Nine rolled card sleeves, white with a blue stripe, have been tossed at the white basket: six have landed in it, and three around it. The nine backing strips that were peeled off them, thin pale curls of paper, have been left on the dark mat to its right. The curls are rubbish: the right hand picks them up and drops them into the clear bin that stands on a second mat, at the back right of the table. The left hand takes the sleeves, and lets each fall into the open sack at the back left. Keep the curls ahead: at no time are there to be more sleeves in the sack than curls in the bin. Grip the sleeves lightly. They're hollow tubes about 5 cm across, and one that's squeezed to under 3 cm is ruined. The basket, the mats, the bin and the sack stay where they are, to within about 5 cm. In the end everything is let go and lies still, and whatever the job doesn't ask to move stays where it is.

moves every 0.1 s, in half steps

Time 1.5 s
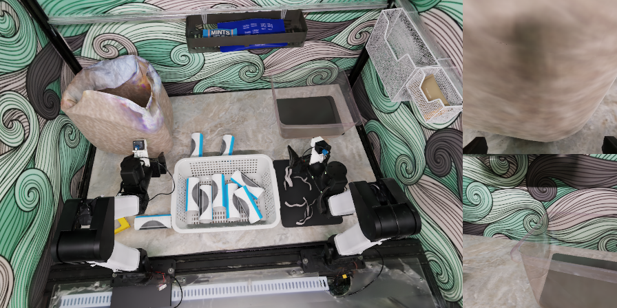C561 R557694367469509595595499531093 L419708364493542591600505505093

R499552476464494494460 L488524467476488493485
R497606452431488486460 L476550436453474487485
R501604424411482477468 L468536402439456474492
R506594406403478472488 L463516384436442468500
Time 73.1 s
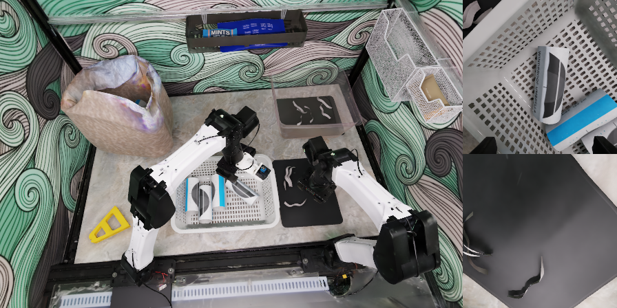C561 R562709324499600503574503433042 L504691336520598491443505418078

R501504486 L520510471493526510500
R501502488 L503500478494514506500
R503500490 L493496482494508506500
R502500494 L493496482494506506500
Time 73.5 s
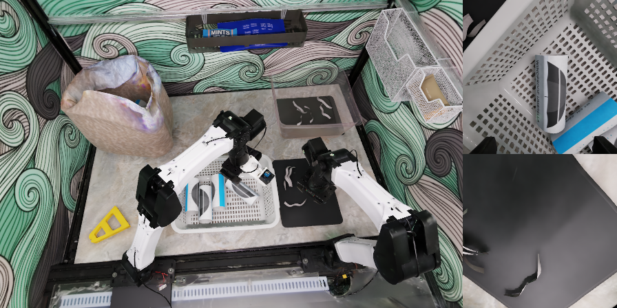C561 R562709323499600501574501433042 L507693335518598489435503424078

R502500496 L493494482494504506500
L495496484496504506500
L495498486496502506500
L497502488496502504500
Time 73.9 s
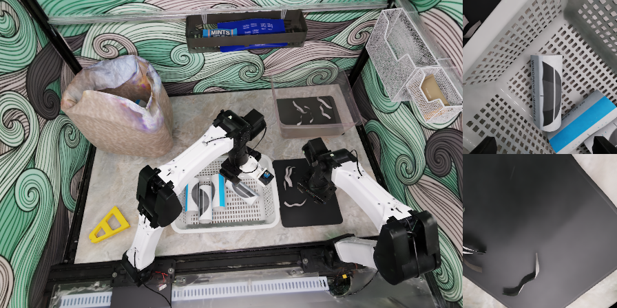C561 R562709322500600501574501433042 L506692333516598488435501424078

L498502492
L500500496
hold
hold
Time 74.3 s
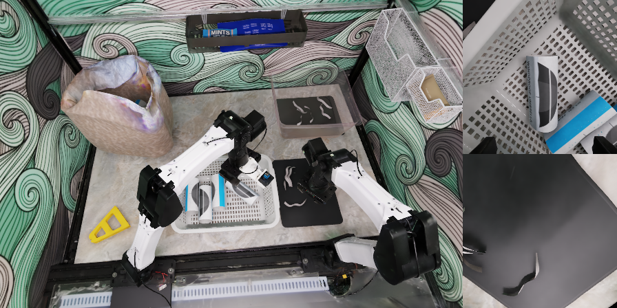C561 R562709322500600501574501433042 L506692333515598487434500425078

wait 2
R493518516506498502500 L513522511506500496500
R488536529512498503500 L523542521512500493500
R488564531512498503500 L521576521514498495500
R488584529510498503500 L515594519516496495500
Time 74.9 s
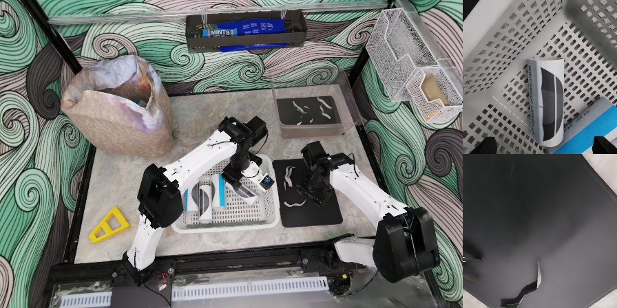C561 R562714323499600502574502433042 L507699333515598487433500425078

R491580519506498502500 L509596515514496497500
R491566515504498500500 L509588515516494495500
R491544517506498500500 L509566515514494495500
R493536514504498500500 L505556510510494495500
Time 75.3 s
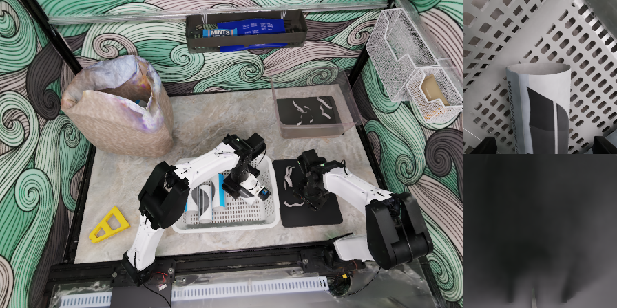C561 R562726322500600500575501433042 L506717332511599488433498425078

R495524510 L503538510506496496500
R498518506502498500500 L498534506504496498500
R498512506 L496526504
R498510504 L492526500
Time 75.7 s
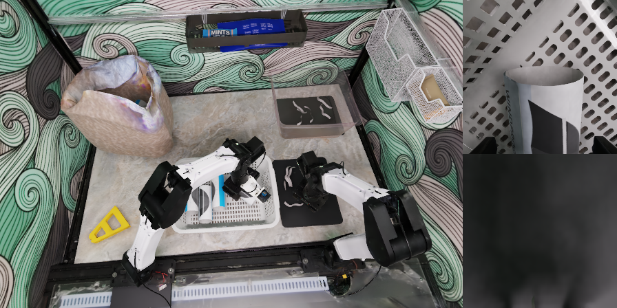C561 R562728322499600501575501433042 L506722332513599490434501425078

R498510502498498500494 L492518502500496502500
R498510502498498500494 L492514502
R498510504500498500473 L492512502500496502493
R496510504500498500476 L492512502500496502493
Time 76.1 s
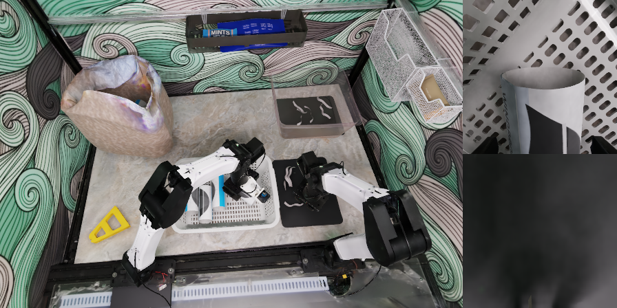C561 R562728322500600500575500434020 L506723332513599490434501425073

R496510504500498500475 L492512502500496502478
R496510506500500500486 L492512502500496502481
R498510504 L492510500500496502479
R498510502 L494506500500496502488
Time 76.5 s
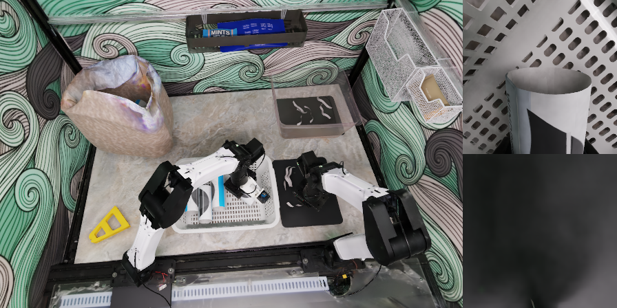C561 R562728322500600500575500434003 L506723332513599490434501425047

R498510500 L494502498498498504493
R498508498498500500500 L492504496
R500502492496500500498 L489490491496498506500
R503496484492500498498 L485478489494498508500
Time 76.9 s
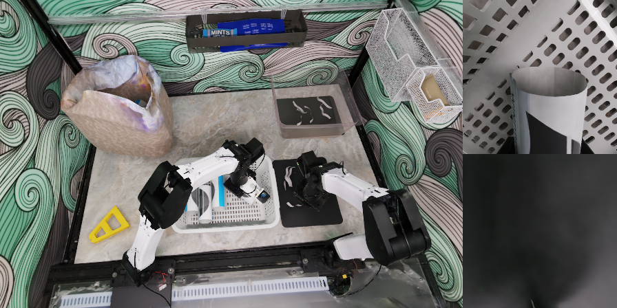C561 R562728322500600500575500434003 L506723332513599490434501425044

R508466472490500497498 L481446485494498508500
R510438465488500497498 L483414485496498506500
R508384470496500500498 L487378489500500500500
R503340488510500503498 L489350489504500494500
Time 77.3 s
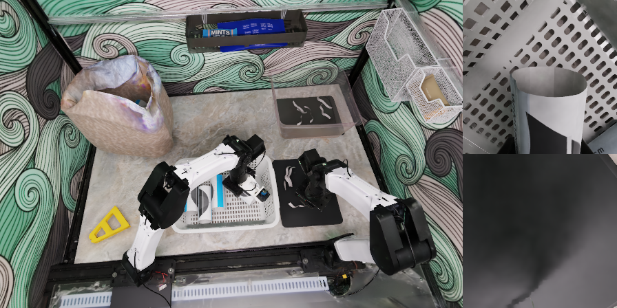C561 R562719320500600499575500434003 L504715330509599487435496424043

R498342508522500505498 L492330494511500489500
R497368512524500505498 L494322496513500485500
R502426498510500503498 L498346500515500483500
R505462490 L502376502515500483500
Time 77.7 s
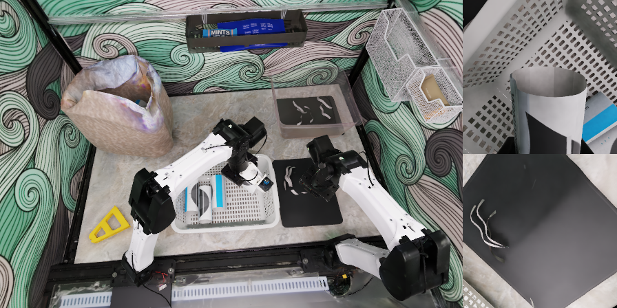C561 R561701324496599512575511434003 L506694332517598495435507424043

R507480488 L498420498509500489500
R504482492 L496446496504500492500
R504480496 L494458496504500494500
R502480498 L496462496504500494500
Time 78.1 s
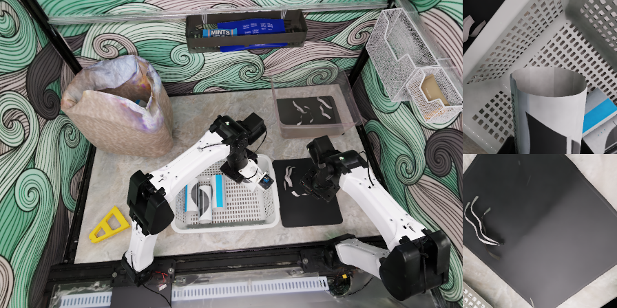C561 R561701323496599510575510434003 L506690332517598495435508424043

R502482500 L498462498504500492500
R502486500 L500462500506500492500
R502494500 L500464500506500492500
L500470500504500494500
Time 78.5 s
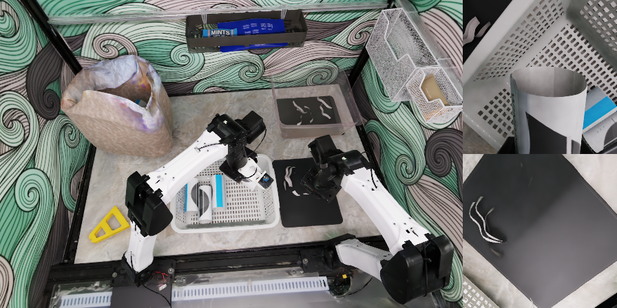C561 R561699322496599511575511434003 L506686332519598497435511425043

L500482500
hold
L498506498
L500506500
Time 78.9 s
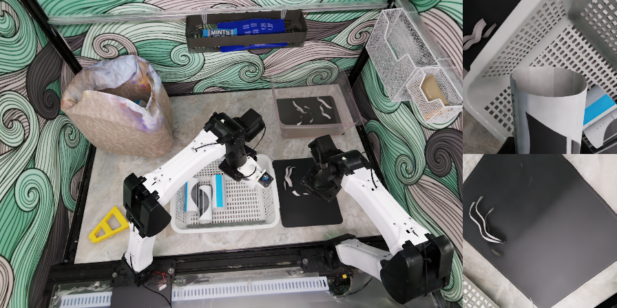C561 R561699322496599511575511435003 L506684332521598498435512425043

L500508500
L500506500
L500506500
L500506500
L500506500
L500506500
L500506500
L500506500
L500506500
L500506500
L500506500
L500506500
L500504500
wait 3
R503488522502498498498 L489486515505490490500
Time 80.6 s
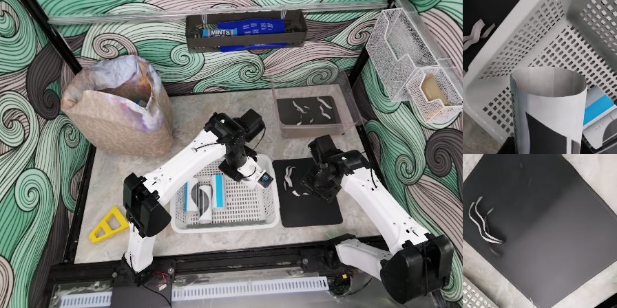C561 R561699323496599511575510435003 L506685332520598497435511424043

R505478546 L480468529507480482500
R511462587508492494498 L453432547514460471500
R515454613510488493498 L436390560520448459500
R518448639517480489498 L418362567527436452500
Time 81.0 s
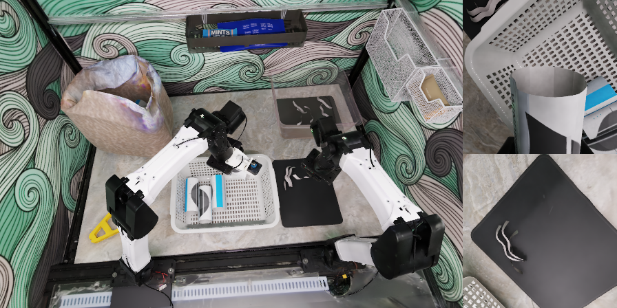C561 R562693338498599515576512437003 L496679339529595505454519414043

R519448653521474487498 L412356571527430450500
R518454661525468485498 L407366573525426449500
R518458667529462484498 L407374577523426451500
R516464675533458482498 L405380578523426451500
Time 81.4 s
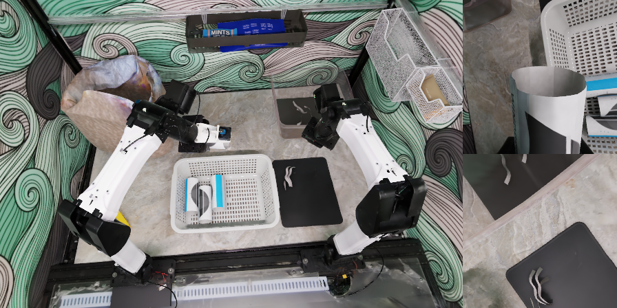C561 R565686361500597526584514447003 L480663349541587528491535407043

R513466681537456480498 L401376580523426451500
R513472685541454480498 L397374582527424450500
R511476687543450479498 L395368584529424450500
R513486687545448477498 L393358586535422450500
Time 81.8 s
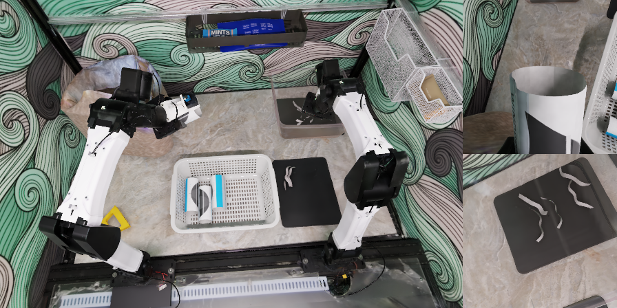C561 R568682393502589545595512471003 L458649363540574554541538417043

R511490689547446477498 L389352585537422452500
R508500669543448479498 L381356587539420452500
R503504650539450480498 L372360588539418454500
R499504610531458484498 L366378594537416454500
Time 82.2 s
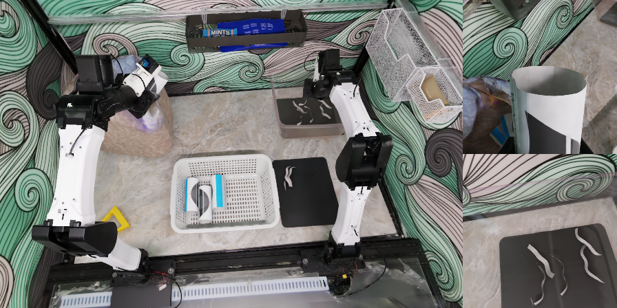C561 R571685417500581559600504495003 L438633375527559576578534447043

R497502584525466487498 L360394600535416454500
R493498550516476493540 L356414604535416454500
R492496530512484497540 L350424603537414454500
R491496517508490500536 L366442590537422458500
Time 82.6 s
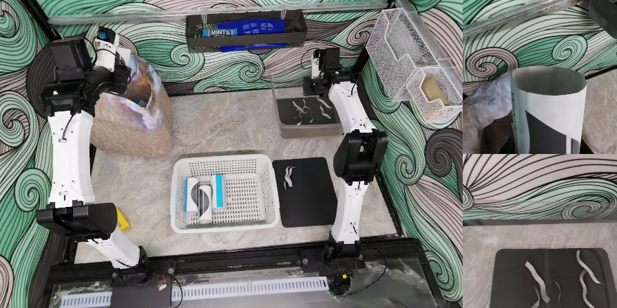C561 R572686423498578563600498505044 L417628391504549587597518486043

R491496515508494502512 L381454577536430462500
R491498513506496504506 L415470555530448470500
R491498513506496504500 L439478540524460475500
R491498513506496504500 L466470524521474485500
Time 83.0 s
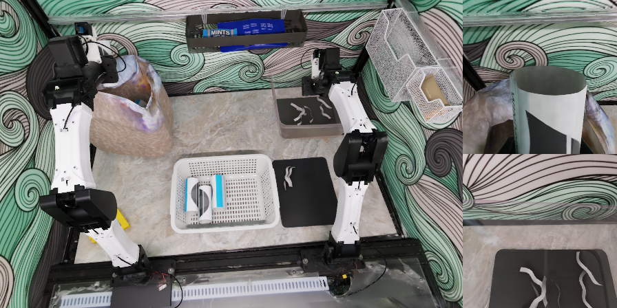C561 R571686423498577563600498506052 L405631398490545589599503510043

R491498513506496504500 L479466515519484491500
R493498514506496504500 L485464511518488497500
R495500510 L487466509516490501500
R498502506 L487470509514492503500
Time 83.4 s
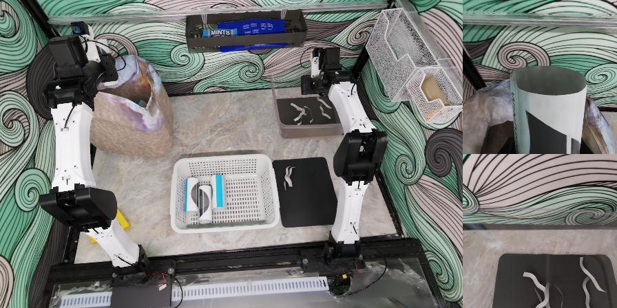C561 R570685425496576565600499507052 L404630399488544589599499514043

R500504502 L490468507514492503500
L492472508512494503500
R502504498 L494478504510496503500
R502506498 L498484502506498502500
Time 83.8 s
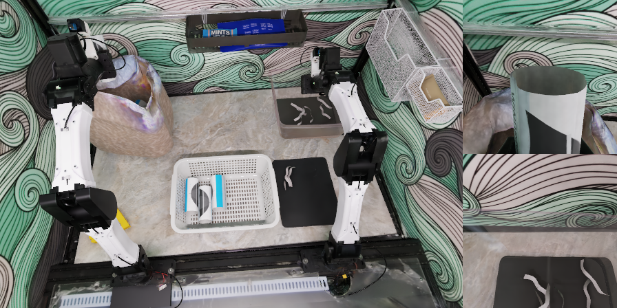C561 R570685425495575566600500508052 L402627400485539591599499517043

R502506498 L500492500
R500506498 L502496498
R500504498 L504498498
L504498498
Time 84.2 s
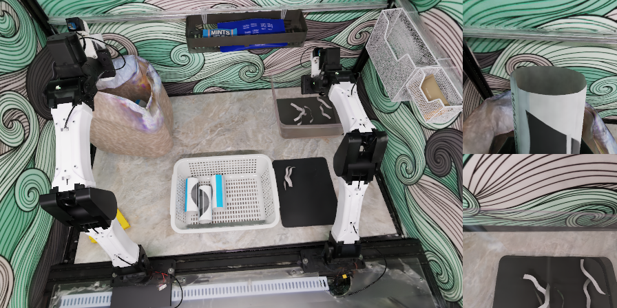C561 R570685425495575566600500508052 L402627401484538591598500517043

L504498498
L502498498
hold
hold
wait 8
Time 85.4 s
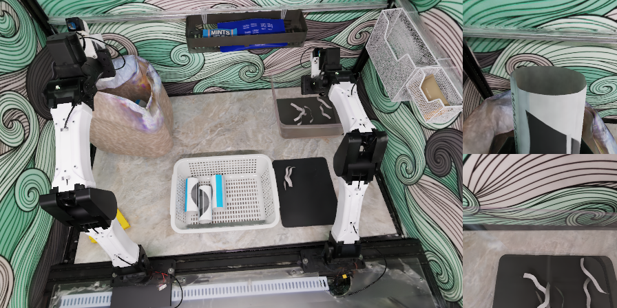C561 R570685425495576565600500508052 L402627400484538591598500517043

hold
hold
R497492478498500500482 L500502498498500500535
R493484455498498500482 L498506496496498500535
R487472413496496500490 L512514475488496499519
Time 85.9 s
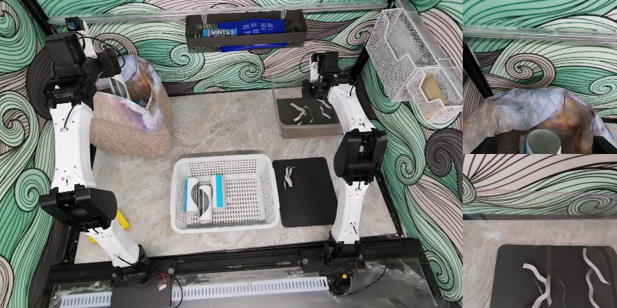C561 R571691420495580560600500508035 L402627400484539591598500517077

R483434385500494500500 L523524453480496501500
R476402366508492498500 L545532419472494502500
R467398356510490499500 L569530388466494504500
R463432348506488498500 L584536367464494506500
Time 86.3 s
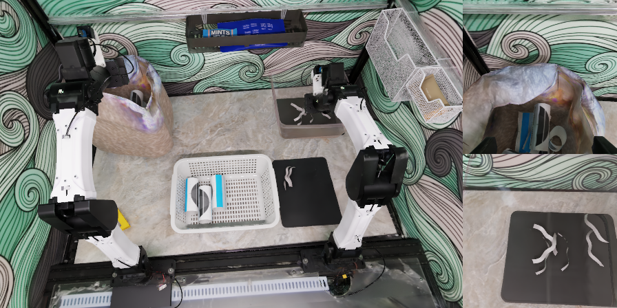C561 R569685401494582557599500510035 L409630392483548586598503517077

R463462348500490498500 L585544361462492506500
R465492350498490498500 L580568363458492505500
R467506352498492498500 L576584368455490507500
R466524360500492498500 L572598374455490507500
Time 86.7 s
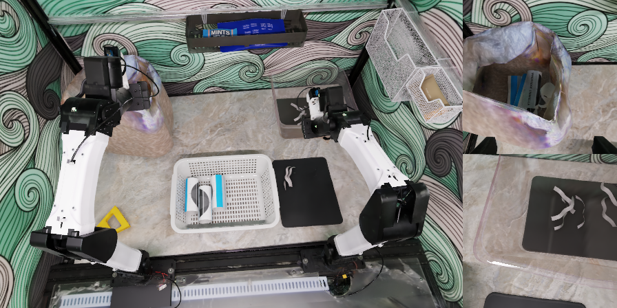C561 R562685372491585552598499518035 L428635369484562577599508513077

R466534372502494500500 L570604376455490507500
R465554388504496500500 L565606380458490505500
R464570400504498502500 L563606382460488506500
R467574420504498504500 L563610386462488504500
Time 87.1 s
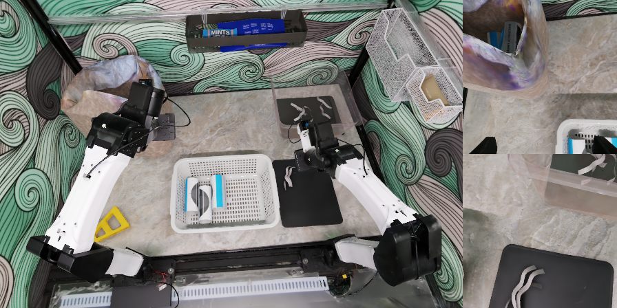C561 R556696353490587548597498525035 L442647354485575565599512509077

R472570438504500504500 L563614390462488504500
R480550459506502504500 L561618393462488502500
R486536469504504504500 L558620397462486502500
R491510489508504504500 L558624401464486502500
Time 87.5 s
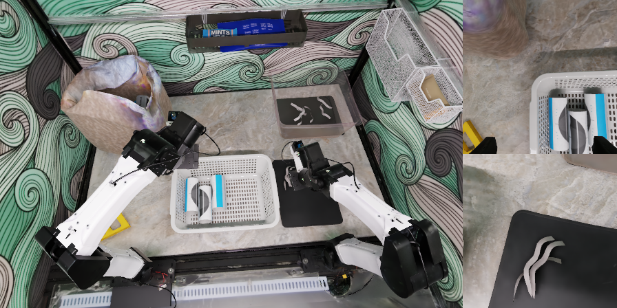C561 R553710341489590542596499528035 L457664338486586550599513505077

R494494502510506505500 L562628404462486500500
R498484508510504505500 L562638406460488502500
R500484506510504505500 L562644406458488503500
R500486504508504502500 L551634417462490504500
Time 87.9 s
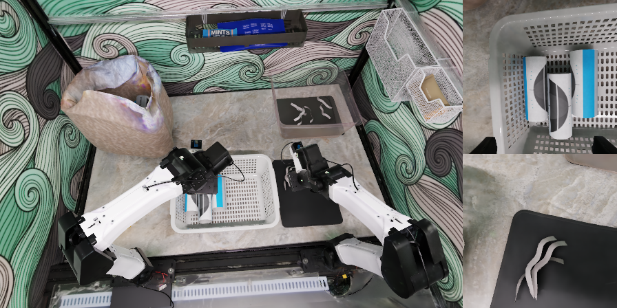C561 R552711341489590543596499527035 L469682323486593533599514504077

R500486504508504502500 L542618426468490506500
R500490502506502502500 L521590443475490509500
R500496500 L507570454481492511500
L492546467487492511500
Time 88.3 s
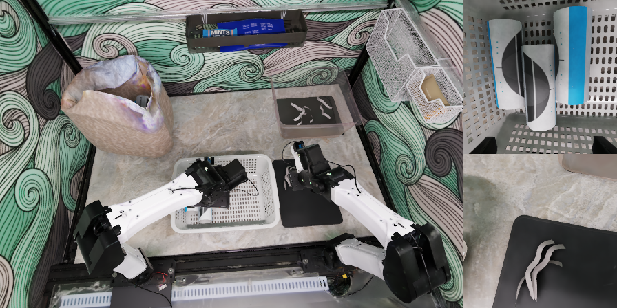C561 R552709341488588546597500526035 L477696315486597521599514504077

L483530477489494511500
L479522483491496511500
L477520483491496513500
L477520483493498514500
